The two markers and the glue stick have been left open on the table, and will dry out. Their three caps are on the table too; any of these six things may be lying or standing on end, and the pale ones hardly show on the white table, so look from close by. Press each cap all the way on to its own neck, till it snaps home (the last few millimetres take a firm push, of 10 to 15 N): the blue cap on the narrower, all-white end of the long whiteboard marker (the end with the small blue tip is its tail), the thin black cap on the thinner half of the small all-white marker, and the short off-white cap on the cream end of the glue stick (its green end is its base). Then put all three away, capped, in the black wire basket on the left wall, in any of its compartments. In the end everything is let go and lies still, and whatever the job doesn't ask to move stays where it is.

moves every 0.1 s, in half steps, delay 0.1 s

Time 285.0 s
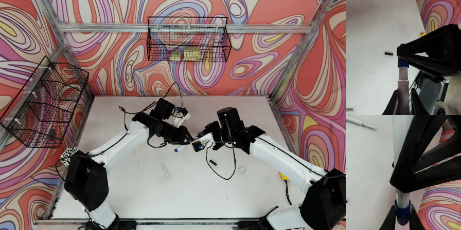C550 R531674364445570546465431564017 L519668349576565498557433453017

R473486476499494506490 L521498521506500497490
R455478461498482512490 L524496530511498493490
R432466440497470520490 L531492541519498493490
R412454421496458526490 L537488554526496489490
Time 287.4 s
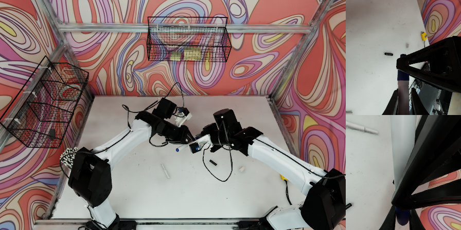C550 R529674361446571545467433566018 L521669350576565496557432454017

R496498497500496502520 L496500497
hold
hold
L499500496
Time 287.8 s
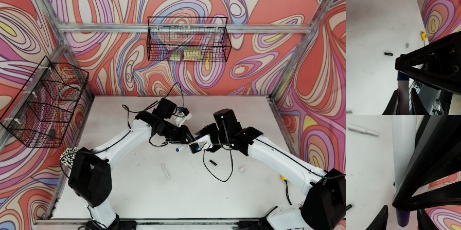C550 R528674361445571543466433566039 L521669350576565496557432454017

R522478487498504500500
R542458474494508499500
R557456468478524501500 L473486490504498503490
R563458468467538503500 L448474481505496505490
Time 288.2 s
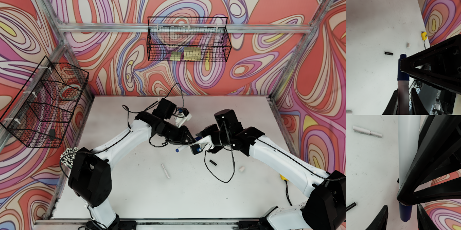C550 R530673358445573542466435568039 L520669349575566496557432455017

R564484475451558503500 L416460478514488518490
R564514475437570501500 L393452487522478529490
R568536475432580498500 L371452496532466549490
R572552480430586496500 L356458504536456562490
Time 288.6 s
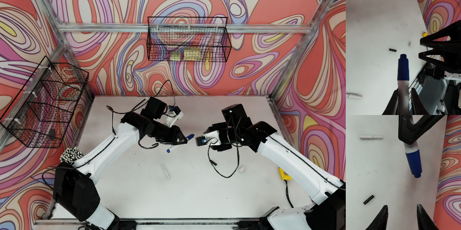C550 R536667355451578539485448584039 L510661346572569506563439452017

R573586480430590492500 L343460512538450572490
R573604480435592489500 L334452519540446576490
R572624480439594487500 L327448522539442580490
R574640478442596484500 L324448520539440582490
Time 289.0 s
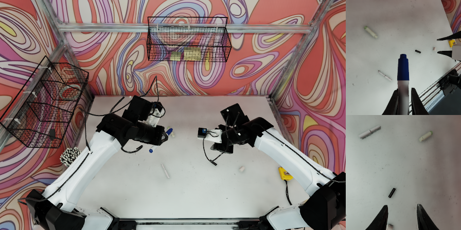C550 R544677352466589529520477595039 L490652345546582535586470458017

R569640481450588483500 L322446517537438584490
R560630488460580484500 L318442513536438586490
R545612496477558489500 L321432511536438586490
R532602502487542490500 L319426509536436586490
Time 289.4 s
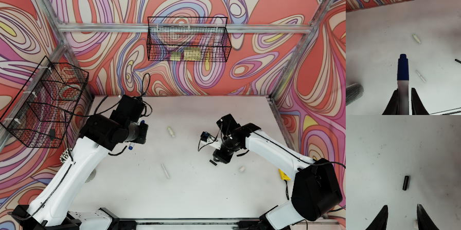C550 R551697347481597513554499584039 L467645347503582557598510480017

R521566507497526494500 L319418507537436584490
R517536510501516494500 L320412505539436584490
R515514510503512494500 L318406503538434586490
R517510506501510494500 L320404501536434588490
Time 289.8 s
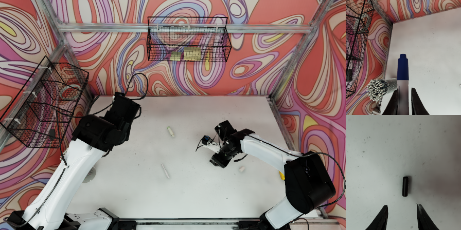C550 R552706347483598512562502578039 L444636349459565564588545510017

R518510501499508492500 L374428503525452566490
R520510499499508492500 L431446504518470545490
R519510497499506494500 L471462506513484526490
R515510496497504495500 L483474504508488515490
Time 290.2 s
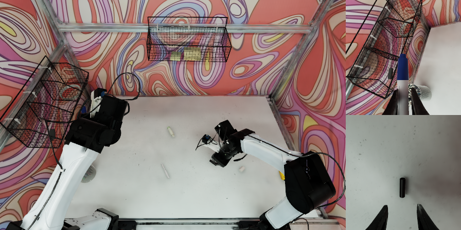C550 R553707348484598513564500577039 L426629349431544558569565532017

R509506495 L488482502507490511490
R503502496 L490484503505490511490
R501502496 L492488503505492509490
R499502496 L495492503503494506490
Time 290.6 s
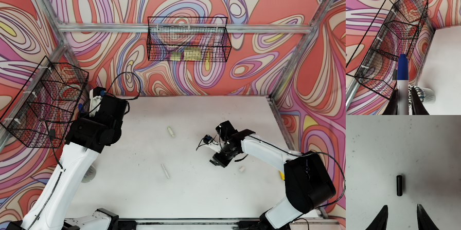C550 R554707348486598513565499576039 L425627349428540557565568535017

R499502496 L498494502
R499502496
hold
hold
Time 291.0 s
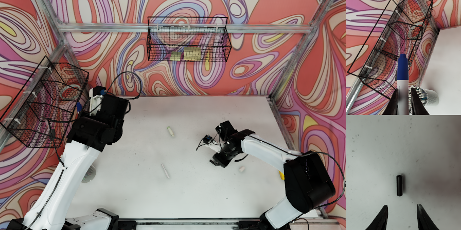C550 R554708348486598513565499576039 L424626349426537556562569537017

hold
L461498505502482488490
L420496509503462480490
L389498511504448474490
L387510510502446472490
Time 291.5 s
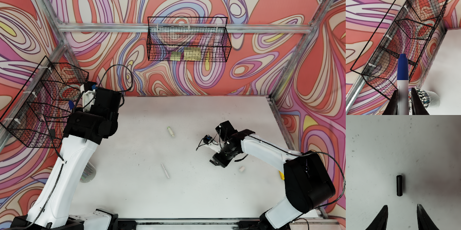C550 R554708348486598513565499576039 L416624351420539546559565547017

L400522508502452470490
L406530507502456470490
L421542503500464470490
L433548503498470469490
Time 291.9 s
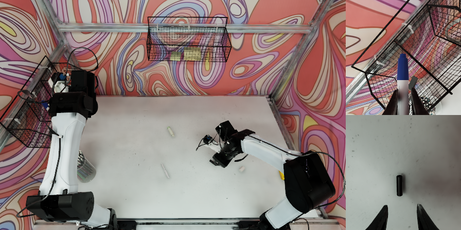C550 R554708348486598513565499576039 L398624354414547523549557566017

L453560502495482463490
L465568501494488459490
L478574499492496454490
L488576500492502454490
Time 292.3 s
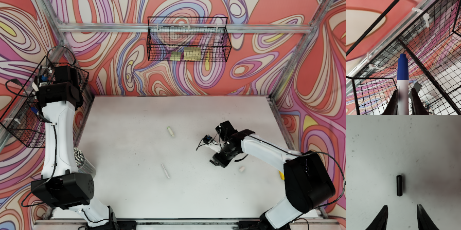C550 R554708348486598513565499576039 L388631355420559511547551572017

L494570501492504454490
L498564502492506456490
L504548503492508469490
L510534501495508479490
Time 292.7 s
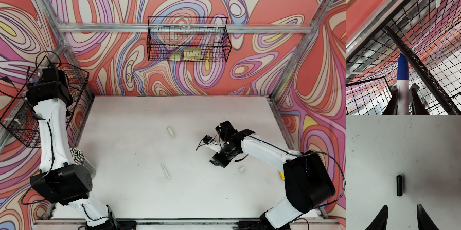C550 R554708348486598513565499576039 L385638355431572508553543573017

L514522500494508485490
L510518497493506489490
L509516495493506491490
L507514495495506491490
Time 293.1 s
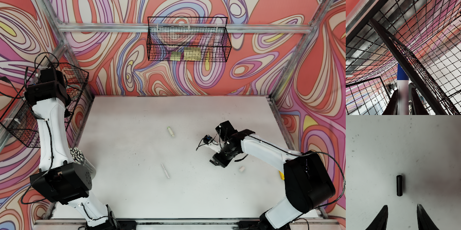C550 R554708348486598513565499576039 L386640355435575509556540572017

L506512497495504493490
L503510494495502495490
L501508494
L500506498
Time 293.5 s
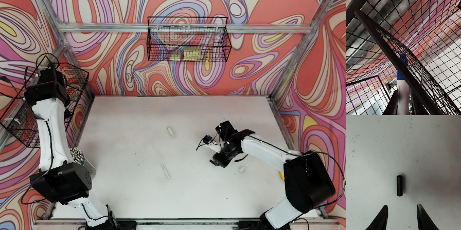C550 R554708348486598513565499576039 L387641355437577510559539570017

L498504500
hold
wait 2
L500502500500500500514
L500502500500500500513
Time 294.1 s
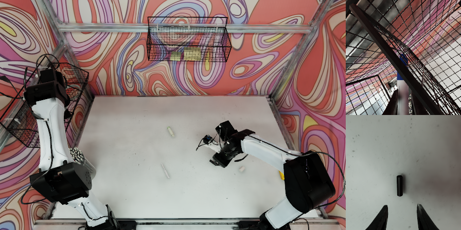C550 R554708348486598513565500576039 L387641355437577509559540570017

L500500500500500500511
hold
hold
hold
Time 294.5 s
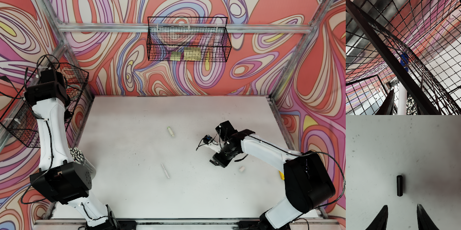C550 R554708348486598513565500576039 L387642355438578508559540570029

L508474499504500517500
L518448499507500533500
L525426493509498550500
L531406492516498559500
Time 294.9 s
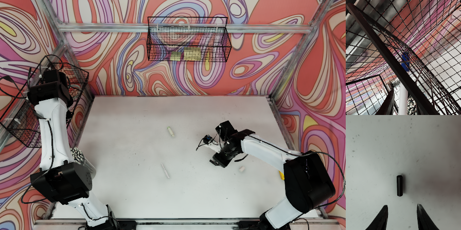C550 R554708348486598513565500576039 L388641355433574508558545568029

L552408487522496572505
L571416486525494580505
L598450496530502563508
L605470503534506543506
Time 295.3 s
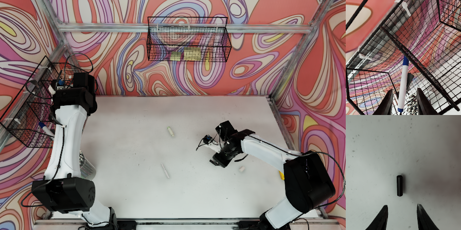C550 R554708348486598513565500576039 L400633355415550516547558566034

L612504506537512509500
L621530505534518485500
R487478506481500479500 L628552506527520467500
R474456513461500458500 L634566509520524456500
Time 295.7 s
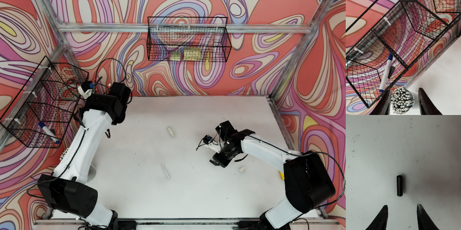C550 R554708348487598511565500576039 L420637359415542532551552568038

R469452520457500447500 L638574509513522449500
R479460503459498446500 L640584512505522448500
R514502470464502455500 L639594501501520448500
R529532464473502464500 L637604489497520451500
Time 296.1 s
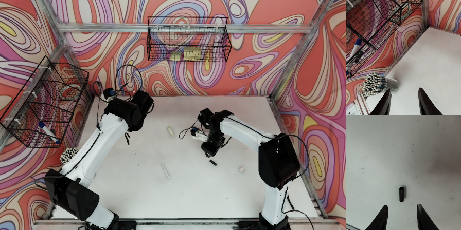C550 R545703355503600495564502577039 L441647361432557546571535561038

R531528468483502475500 L632612468495516453500
R521514483492500483500 L626610453494514455500
R511502491498498488500 L623608443492510454500
R509498493499498490500 L620604438492508456500
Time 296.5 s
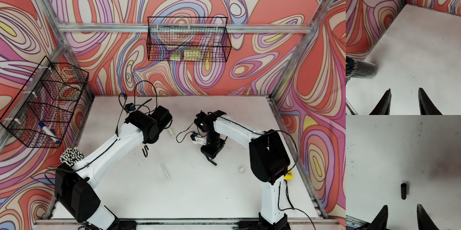C550 R548706352513598486565503576039 L462665356450572548583525550038

R507498493499498492500 L618598438490506456500
R507498493499498492500 L618600436488504458500
R507498495499498494500 L620604436483502461500
R505500497 L620612436481502465500
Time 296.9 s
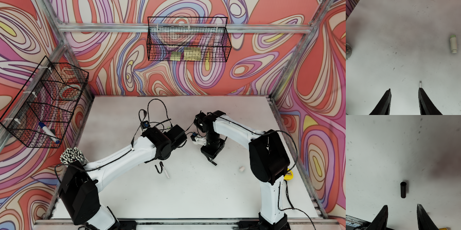C550 R548706351515598486565501576039 L479680346467582546589512543039

L607612442480500471500
L594608447481500475500
L566598465487498480500
L544594478492496485500
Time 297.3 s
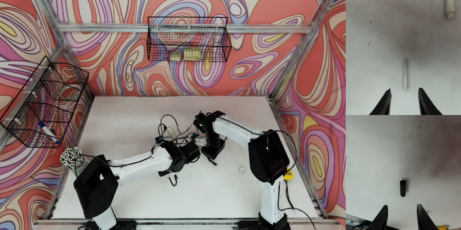C550 R549706351517597485565500576039 L495697338478590538592506539039

L522560487497496490500
L517530492499496492500
L515506494501498494500
L509502493
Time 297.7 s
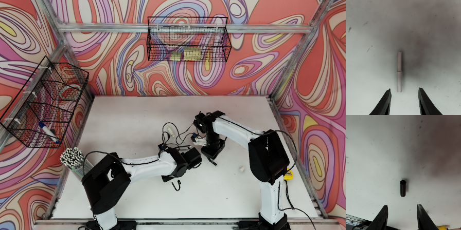C550 R549706351517597485565500576039 L498707336482592536591502541039

L505502491
L503502490
L501502492
L499502494
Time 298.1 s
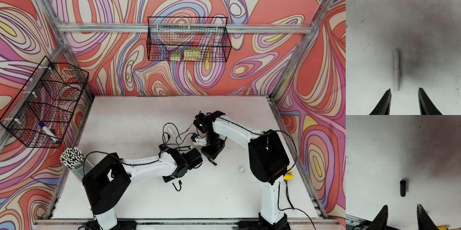C550 R549706351517597485565500576039 L499707336483592536591501541039

L497502495
L496500497
L496500497
L496500497
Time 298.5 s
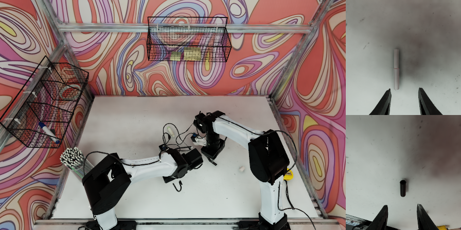C550 R549706351517597485565500576039 L499707336483592536591501541039

hold
hold
hold
hold
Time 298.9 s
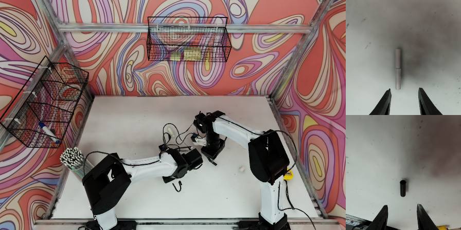C550 R549706351517597485565500576039 L499707335482592535591502541039

hold
R502522498 L492520501
R505544495 L482540499
R505560493 L482554499
R505568493 L492556503
R500554500 L505542509
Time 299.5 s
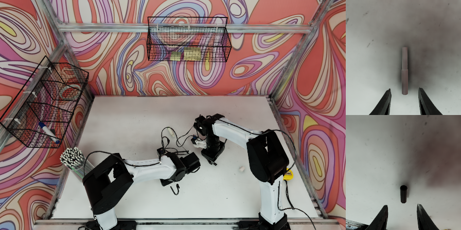C550 R550711350517597485565501576039 L496713333480592534591504541039

R497542504 L509532511505500495500
R497526504 L505518511503500494500
R500516500 L505510509
R503512496500502500484 L501510506503500496484
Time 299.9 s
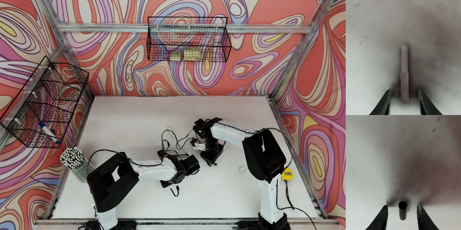C550 R549716351517598486565500576039 L496717334481592535591504541039

R505510493498502498484 L499508506502500498484
R505510491498502498491 L497508504500500500491
R505510491 L495508503
R505508493 L496508501
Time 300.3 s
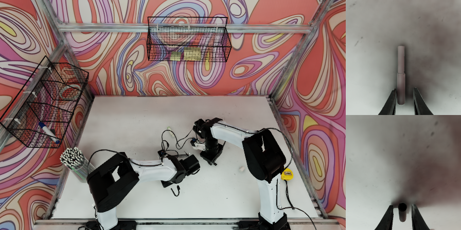C550 R549717351517598486565500576024 L497717334482592536591501541023

R505508495 L494508501
R505508495498500500476 L494508501500500502477
R505508495498500500476 L494508501500500502477
R505508495498500500490 L496508501498500500491
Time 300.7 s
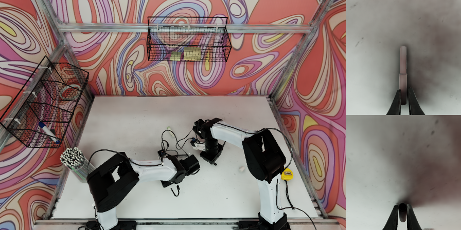C550 R549717351517598486565499576011 L497717334482592536591502541009

R505508495498500500490 L496508501498500500491
R505508495498500500490 L496508501498500500491
R501472494499502504490 L492474497500500498491
R497436495499506506490 L491438495501502494491
R478402499505518523490 L481402479505510480491
R459370506511528540490 L472370468511516467491
R437346515517540563490 L459356450519526454491
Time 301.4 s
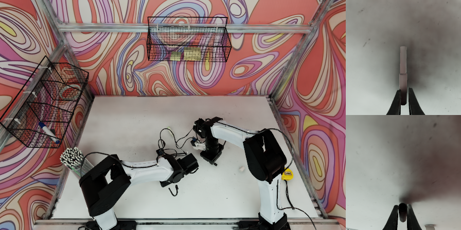C550 R548713350514598485567502574011 L496710333488592537592496539010

R423338517517548577490 L452358439521534448491
R415340518512550589490 L455368435528540447491
R404344521509548594490 L464374436532544446491
R393338525506540602490 L499390451536546446491
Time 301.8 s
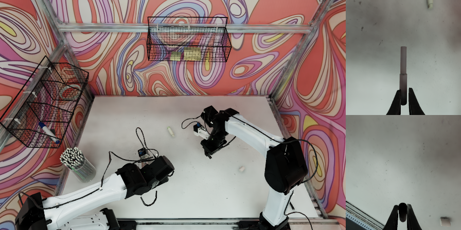C550 R538693351479598493578521558011 L487687323521585549591465523010

R389330525503534605490 L529404464540548447491
R387320525499522609490 L577418483546548446491
R388314523497514609490 L612422495553550441491
R393314517495502604490 L628410508558546435491
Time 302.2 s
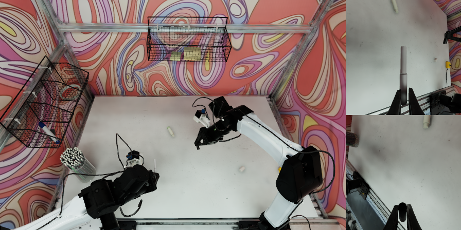C550 R523675354439579499571556543011 L488676317551567554581442496010

R397310514498494601490 L629388518561542428491
R420338495502488583490 L609374531554534433491
R443366478507486566490 L587370539547526442491
R466408457510488544490 L556374544537518455491
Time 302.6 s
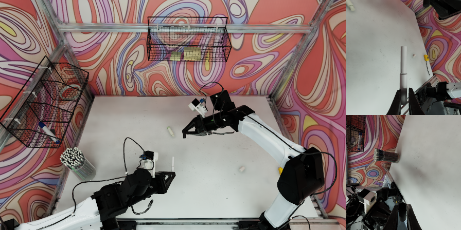C550 R510658357413549497545582536011 L503674319572544553565429471010

R477430448512490532490 L535386541529512466491
R489436464515494524490 L523400525522510473491
R492436483517494521490 L519406511522510475491
R497438495520496517490 L518412501519508476491
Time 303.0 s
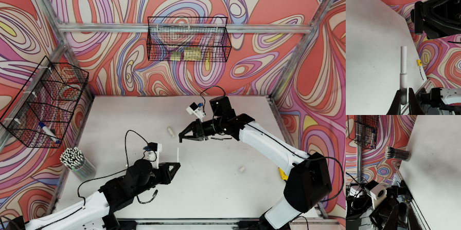C550 R507656350409540494536587534011 L507670325576537553559427466010

R497442495518496515490 L512420502519506478491
R499444496518496515490 L510422503517504480491
R499446494516496514490 L510424503517504480491
R499450494516496512490 L508432503517502482491
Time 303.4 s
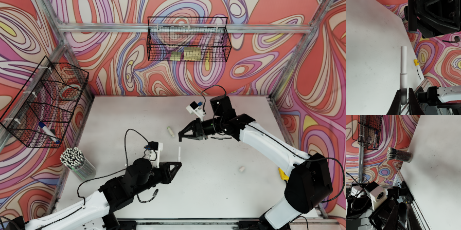C550 R506654351408538495534587536011 L508667325579533552556426463010

R499464496511496508490 L504452503512502488491
R500482500505498505490 L502480500505500495491
R497494504
R499498504
